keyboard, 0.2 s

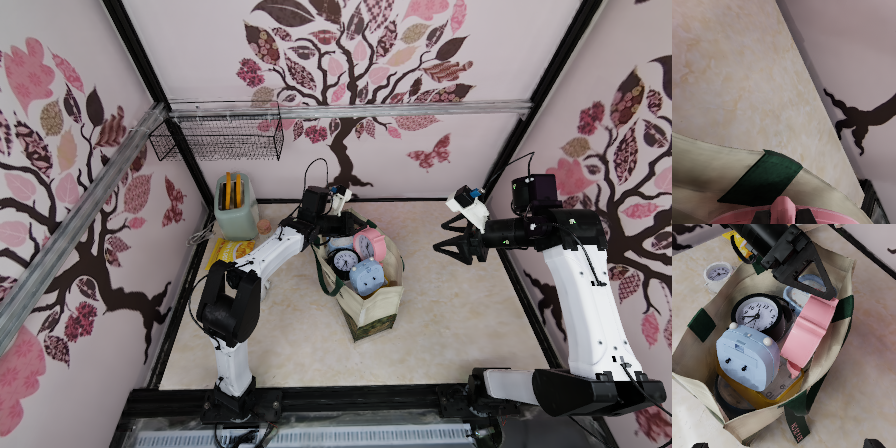R 239 512 388, -73 57 36, 49 7 87, 70. L 73 659 540, 85 43 31, 53 -72 -45, 12. Camera 891, 0 77 64, 100 1 0

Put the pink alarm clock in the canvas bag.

R> x1 L> f4 x12
